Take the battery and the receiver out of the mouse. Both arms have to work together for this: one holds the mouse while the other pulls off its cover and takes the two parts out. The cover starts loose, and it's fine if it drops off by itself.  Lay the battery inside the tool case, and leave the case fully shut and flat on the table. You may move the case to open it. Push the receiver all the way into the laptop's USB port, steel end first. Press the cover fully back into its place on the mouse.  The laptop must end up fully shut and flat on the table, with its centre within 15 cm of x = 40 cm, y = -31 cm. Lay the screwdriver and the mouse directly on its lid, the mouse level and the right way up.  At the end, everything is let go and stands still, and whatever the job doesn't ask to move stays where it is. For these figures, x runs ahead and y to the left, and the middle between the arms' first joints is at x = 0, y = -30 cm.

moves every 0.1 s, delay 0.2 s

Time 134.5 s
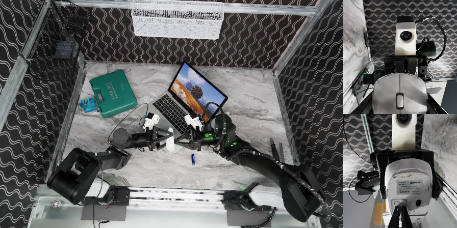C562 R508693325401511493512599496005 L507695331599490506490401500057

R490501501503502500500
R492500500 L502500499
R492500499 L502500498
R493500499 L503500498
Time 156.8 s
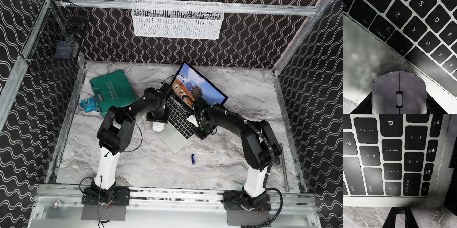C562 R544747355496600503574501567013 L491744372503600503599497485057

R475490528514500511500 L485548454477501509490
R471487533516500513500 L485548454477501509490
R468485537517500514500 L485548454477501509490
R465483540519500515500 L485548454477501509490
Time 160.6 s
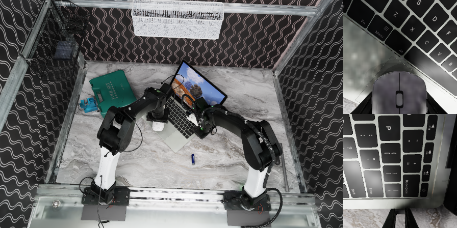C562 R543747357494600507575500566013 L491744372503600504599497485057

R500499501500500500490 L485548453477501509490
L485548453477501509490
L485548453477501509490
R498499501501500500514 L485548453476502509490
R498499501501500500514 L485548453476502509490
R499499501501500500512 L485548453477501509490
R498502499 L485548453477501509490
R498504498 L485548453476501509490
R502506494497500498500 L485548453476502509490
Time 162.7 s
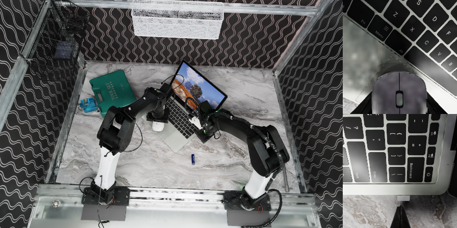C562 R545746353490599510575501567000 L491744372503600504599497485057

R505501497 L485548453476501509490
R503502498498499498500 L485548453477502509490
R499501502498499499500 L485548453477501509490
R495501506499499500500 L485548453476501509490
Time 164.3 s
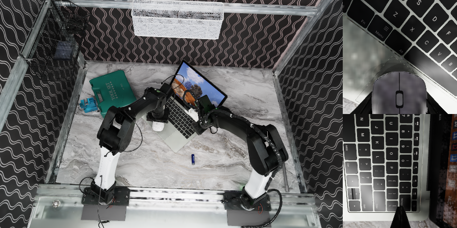C562 R537741365479595524574499567000 L491744372503600504599497485057

R492503507 L485548453477501509490
R494505504 L485548453476501509490
R496505503 L485548453476501509490
R497506502 L485548453476501509490
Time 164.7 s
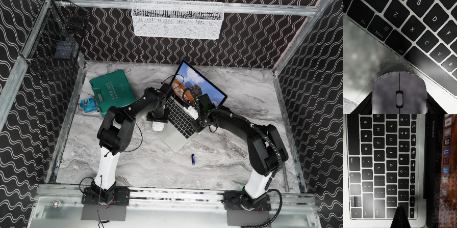C562 R535739368476593528574499568000 L491744372503600504599497485057

R497506502 L485548453477501509490
R497506502 L485548453477501509490
R498505501 L485548453476501509490
R498503500 L485548453476501509490
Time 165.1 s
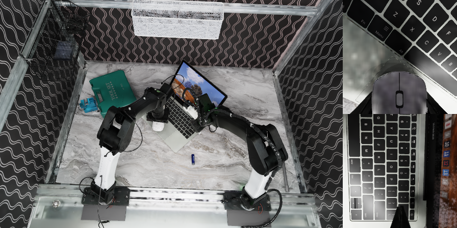C562 R535740368475593528573499568000 L491744372503600504599497485057

L485548453477502509490
L485548453477501509490
L485548453476501509490
L485548453476501509490
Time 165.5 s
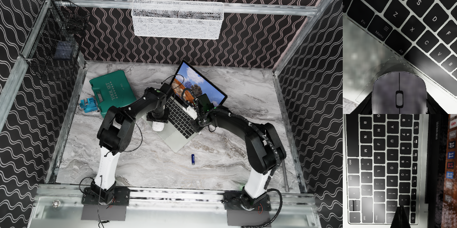C562 R534741368476593527573499569000 L491744372503600504599497485057

L485548453477501509490
L485548453477501509490
R506500494498501498500 L485548453477501509490
R511501488495501496500 L485548453477502509490
R519501479492501493500 L485548453477502509490
R526501471489502491500 L485548453476501509490
R531500466488502489500 L485548453476501509490
R535498464488502488500 L485548453477501509490
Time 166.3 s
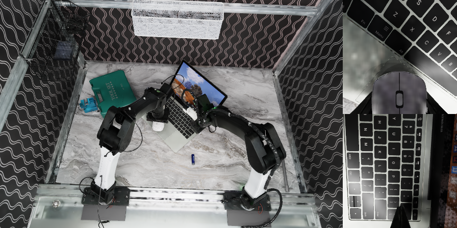C562 R536742366478595523573500569000 L491744372503600504599497485057

R533499467490502489500 L485548453476501509490
R531504470491502490500 L485548453476501509490
R524509477493501492500 L485548453477501509490
R520512484496501494500 L485548453477501509490
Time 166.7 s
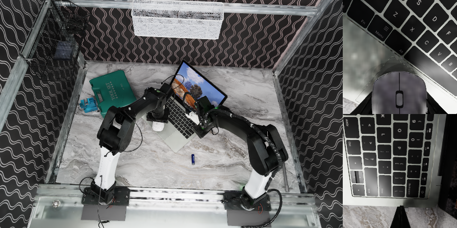C562 R540743358484598513573502569000 L491744372503600504599497485057

R516510490498501495500 L485548453477501509490
R514510493498502496500 L485548453476502509490
R512506496499502497500 L485548453476502509490
R512505496499502497500 L485548453477501509490
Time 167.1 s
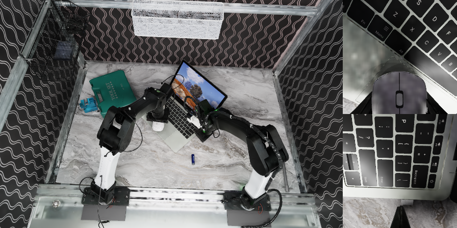C562 R543745354487599509572503569000 L491744372503600504599497485057

R513506495499502496500 L485548453477501509490
R513506494498502496500 L485548453476501509490
R513505494498502496500 L485548453476501509490
R512504495498502496500 L485548453476501509490
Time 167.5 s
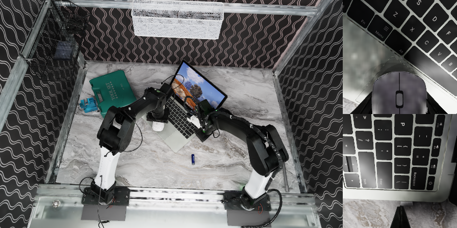C562 R543746354487599510573503569000 L491744372503600504599497485057

R508502496 L485548453477501509490
R504500497 L485548453476501509490
R502499497 L485548453476501509490
R501499498 L485548453476501509490
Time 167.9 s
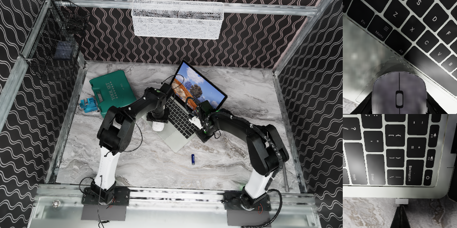C562 R545747354490599509574501568000 L491744372503600504599497485057

R500499498 L485548453476501509490
L485548453477501509490
L485548453477501509490
R499498500 L485548453476501509490
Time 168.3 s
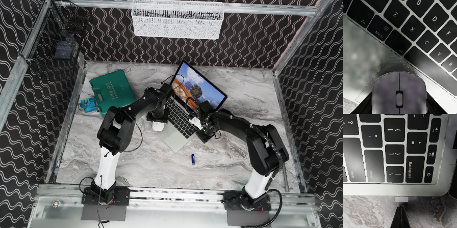C562 R546747353491599508574501568000 L491744372503600504599497485057

R499498500 L485548453476501509490
R499498501 L485548453477502509490
R499498501 L485548453477501509490
R499498501 L485548453476501509490
R499498501 L485548453476501509490
R499498501 L485548453476501509490
R499498501 L485548453477501509490
R499498501 L485548453477501509490
L485548453477501509490
L485548453476502509490
L485548453476502509490
L485548453477501509490
R498500503 L485548453477501509490
R497500506 L485548453476501509490
R494500510502499502500 L485548453476501509490
R491499514503499502500 L485548453477501509490
R489500515504499503500 L485548453477501509490
R487501517505499504500 L485548453476501509490
R487502517505499504500 L485548453476502509490
R486503517505499505500 L485548453477502509490
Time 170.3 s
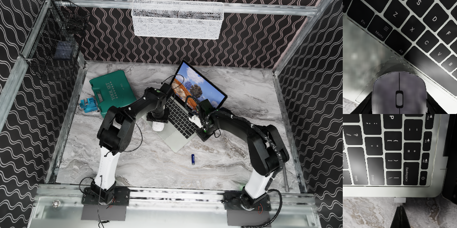C562 R545745355489599511574500567000 L491744372503600504599497485057

R487503515504499504500 L485548453476501509490
R488504514503499504500 L485548453476501509490
R490505510502499503500 L485548453477501509490
R492507508 L485548453477501509490
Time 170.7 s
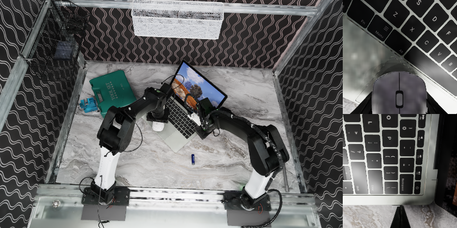C562 R543744359487598516574499567000 L491744372503600504599497485057

R493508506 L485548453476501509490
R494508505 L485548453476501509490
R494508504 L485548453477501509490
R494508504 L485548453476501509490
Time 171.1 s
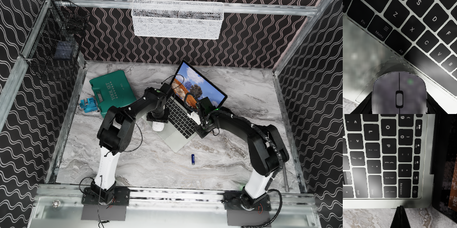C562 R542744360486597518574499567000 L491744372503600504599497485057

R495507503 L485548453476501509490
R496503503 L485548453477502509490
R496503503 L485548453476501509490
R496503503 L485548453476501509490
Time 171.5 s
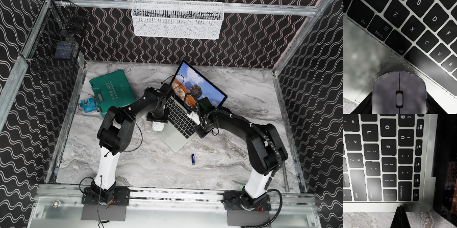C562 R542745360486598517574499567000 L491744372503600504599497485057

R499499498501500503500 L485548453476501509490
R502494494501500504500 L485548453476501509490
R507493488505500508500 L485548453477501509490
R511491481509499512500 L485548453477501509490
R514493478513499515500 L485548453476501509490
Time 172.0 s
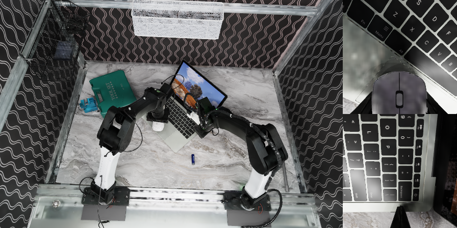C562 R542745360485597518574499567000 L491744372503600504599497485057

R512493484517499517500 L485548453476501509490
R506494494518499516500 L485548453477501509490
R502493500517498514500 L485548453476501509490
R498490506513498510500 L485548453476501509490
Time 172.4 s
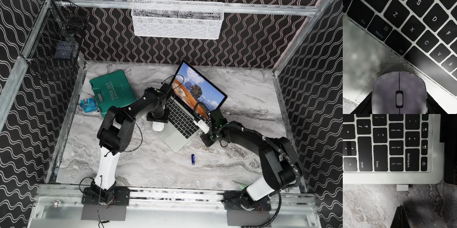C562 R547746351474593526575503566000 L491744372503600504599497485057

R496489507510498506500 L485548453477502509490
R497489507507498504500 L485548453477501509490
R499492503505499502500 L485548453476501509490
R500493500504499501500 L485548453476501509490
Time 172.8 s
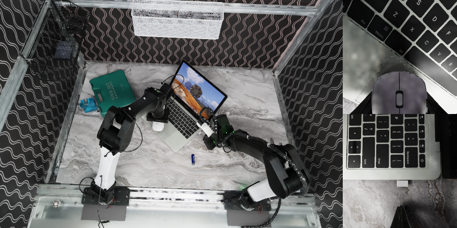C562 R547746351466587534574503567000 L491744372503600504599497485057

R501494499503499501500 L485548453476501509490
R502496499 L485548453476501509490
R502498499 L485548453477501509490
R502501499 L485548453477501509490
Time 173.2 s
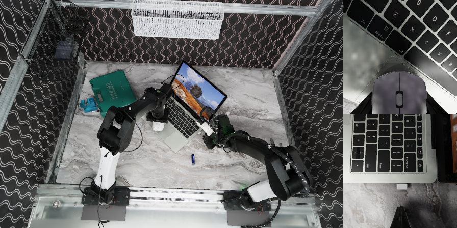C562 R547744352464586537574502567000 L491744372503600504599497485057

L485548453476501509490
L485548453476501509490
L485548453477501509490
L485548453476501509490
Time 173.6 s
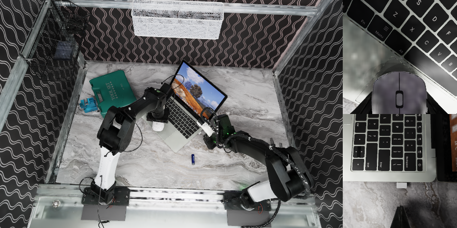C562 R547744352464586537573501568000 L491744372503600504599497485057

R504484497503505502500 L485548453476501509490
R508468495505509504500 L485548453476502509490
R514447492509516506500 L485548453477501509490
R519437490510522507500 L485548453477501509490
R524438490508525507500 L485548453476501509490
R528443492505526506500 L485548453476501509490
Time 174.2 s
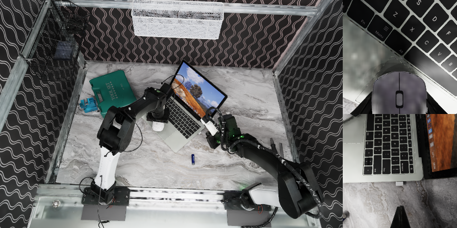C562 R549730351461578549578499563000 L491744372503600504599497485057

R532450508500520503500 L485548453476501509490
R534449525498513501500 L485548453477501509490
R536454539497508499500 L485548453477501509490
R533462542495502498500 L485548453476501509490
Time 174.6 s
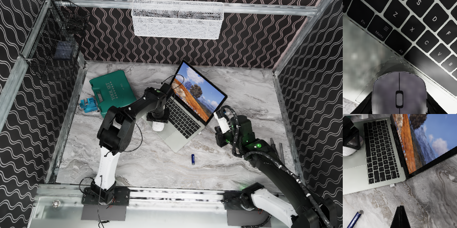C562 R556709350466569564589500546000 L491744372503600504599497485057

R527486545495498498500 L485548453476502509490
R524502549495496499500 L485548453477502509490
R522520553496495499500 L485548453476501509490
R521525559498495500500 L485548453476501509490
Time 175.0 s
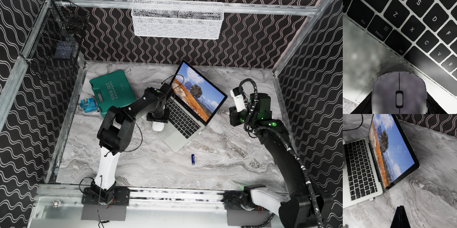C562 R570697366473570566593500537000 L491744372503600504599497485057

R517522565502495500500 L485548453476501509490
R514518568504496500500 L485548453477501509490
R488513565506496500500 L485548453476501509490
R465510559506497500500 L485548453476501509490
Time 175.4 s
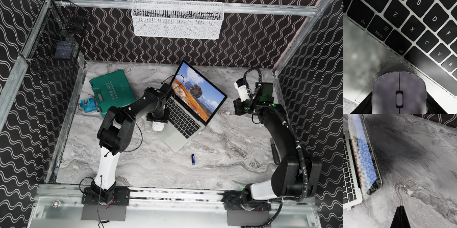C562 R579709383472575560592503538000 L491744372503600504599497485057

R450504545505498500500 L485548453476501509490
R445499535504500500500 L485548453477501509490
R457490520503503501500 L485548453477501509490
R462484510502504502500 L485548453476502509490
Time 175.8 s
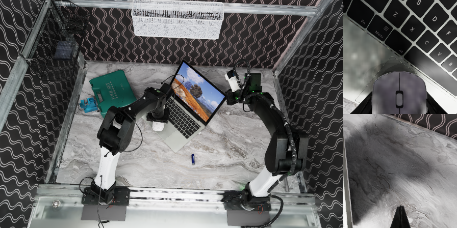C562 R570713398469574560590501544000 L491744372503600504599498485057

R452476501503501504500 L485548453476502509490
R443470494504498506500 L485548453476502509490
R437466487505496508500 L485548452476501509490
R438465481504495508500 L485553448474502509490
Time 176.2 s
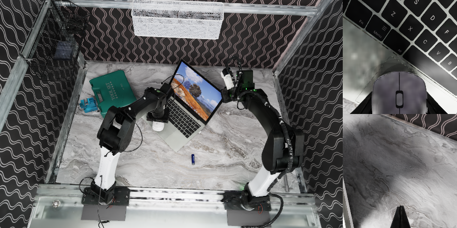C562 R568712399479576561593496537000 L491744372503600504599498486057

R449468480503498508500 L485550450475502509490
R451471482504498508500 L486548451476501508490
R456474487505499508500 L486548451476501508490
R461476492505499508500 L486548451476501508490
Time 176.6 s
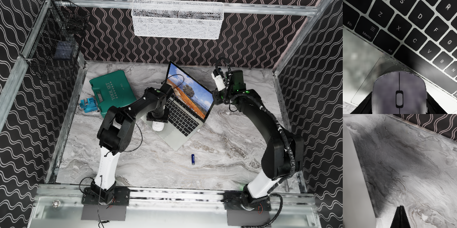C562 R556707392477577560592496540000 L491744373503600505599498485057

R473483497504500507500 L485548451476501508490
R483488501503501505500 L485548451476501508490
R488490502503501504500 L486548451476501508490
R488490502503501504500 L486548451476501508490
